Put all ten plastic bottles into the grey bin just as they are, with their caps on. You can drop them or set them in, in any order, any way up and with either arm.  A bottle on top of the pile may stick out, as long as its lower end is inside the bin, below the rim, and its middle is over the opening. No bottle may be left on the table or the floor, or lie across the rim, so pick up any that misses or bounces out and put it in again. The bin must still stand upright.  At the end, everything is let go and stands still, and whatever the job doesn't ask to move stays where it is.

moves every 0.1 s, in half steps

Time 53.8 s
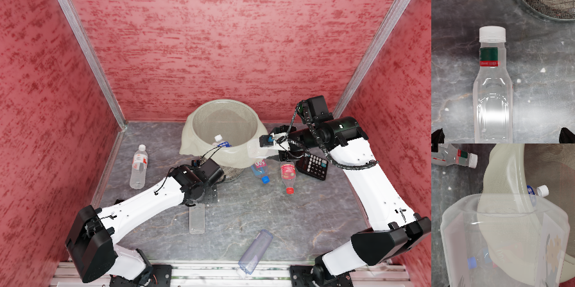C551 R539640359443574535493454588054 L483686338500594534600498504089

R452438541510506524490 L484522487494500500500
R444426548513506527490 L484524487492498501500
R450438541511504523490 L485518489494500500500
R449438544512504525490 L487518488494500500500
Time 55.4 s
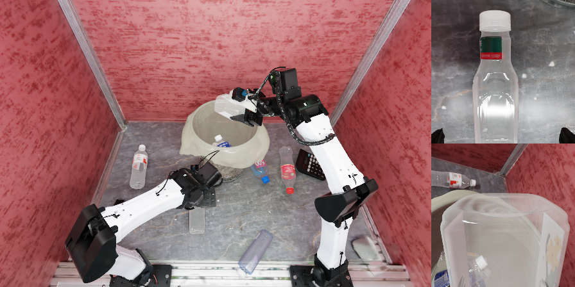C551 R512623387423547544520452586054 L481692336501595530600498504089

R459500548503502518490 L485518489493500505500
R460496546505500519490 L485518489493500505500
R464498540505500517490 L484518487493500505500
R466504539503500514490 L485516489493500505500
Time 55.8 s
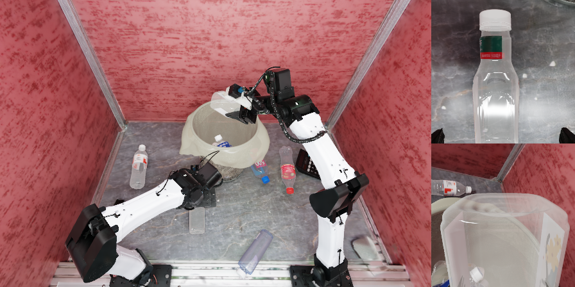C551 R508625392421543544523455586054 L481692336500596529600498504089

R471504531504500511490 L485516489493500505500
R474502527504500511490 L485514489495500504500
R477496522506498510490 L485514489495500504500
R475502523504498511490 L487512490
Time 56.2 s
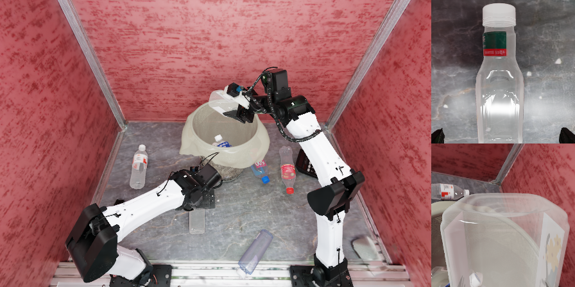C551 R507625394420541544524456586054 L480694335499596528600500504089

R475512525502498510490 L491504495
R475516529501500508490 L497500497
R476518527500500506490
R479514523502500506490
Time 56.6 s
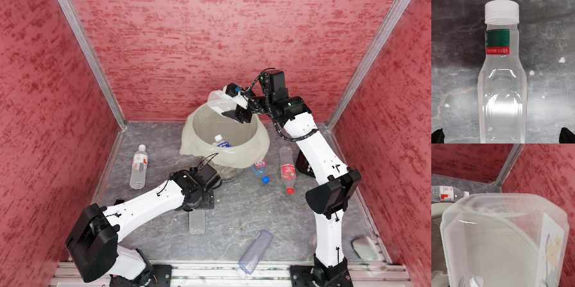C551 R506628396419540543525457587054 L480694335499596527600500504089

R483502517505500507490
R484494513507500506490
R485494512505500507490
R485496512504500505490
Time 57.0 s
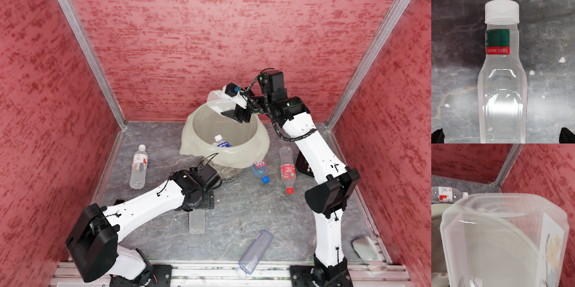C551 R505627397419539543526457587054 L480694335499596527600500504089

R487500510
R490502508
R494502507
R500502504
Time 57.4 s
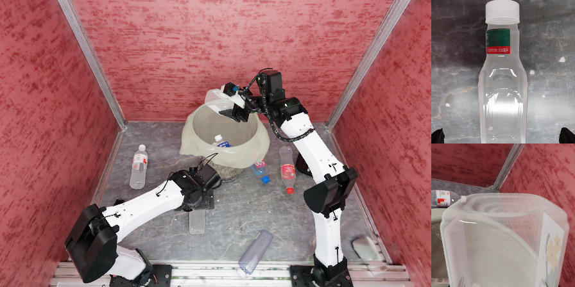C551 R503627398418537544526456586054 L480694335499596527600500504089

hold
hold
hold
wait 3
R502502499500500500537 L498518507498498501500
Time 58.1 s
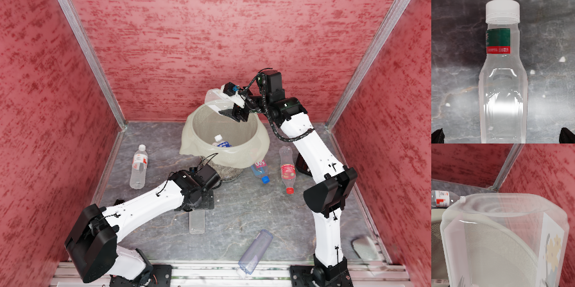C551 R503627398418537544526456586056 L479694335499596527600500504089

R502502499500500500537 L500534515
R512494493498502501531 L501556523497496499500
R525482486498502501500 L504572531
R545476472490510502500 L506576532
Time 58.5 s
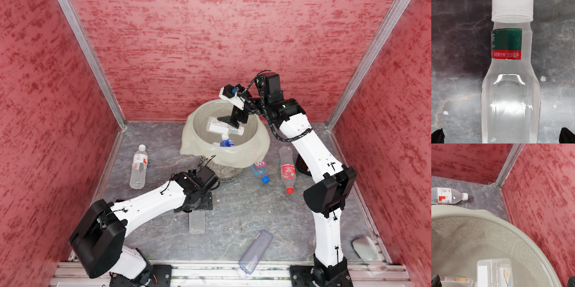C551 R503631398418539543526459587089 L477702336496597525600502506089

R561466452484514502500 L511572534
R580460436478524504500 L515560533505502496500
R588456429479530506500 L517552532505502496500
R570462442483526505500 L515536526505502496500
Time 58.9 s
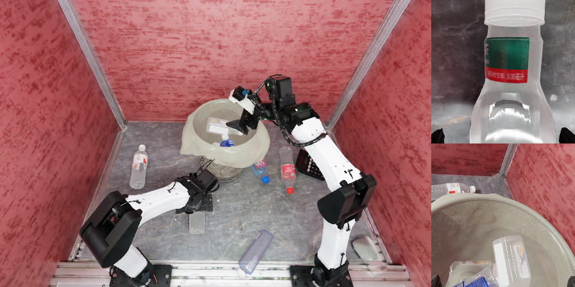C551 R513630390422544545534470589089 L478711339497597525600502506089

R565476446483528505500 L511528523
R566494450479532506500 L507524519
R567508452478532504500 L506524515
R569498451481534505500 L503524512500500500460
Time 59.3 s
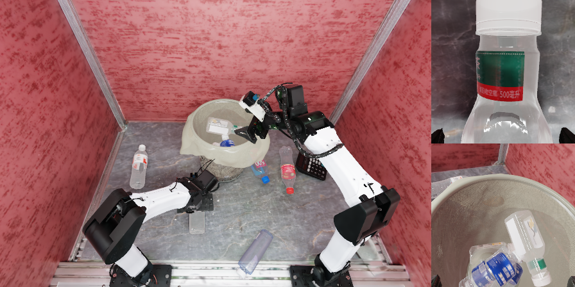C551 R520633382427549548545482587089 L479713341498596526600500506080

R570494449483534507500 L504522509500500500460
R561496454488530507500 L504518509500500500460
R563506458488532507470 L501516508500500500460
R562516461488534507470 L501516508500500500460
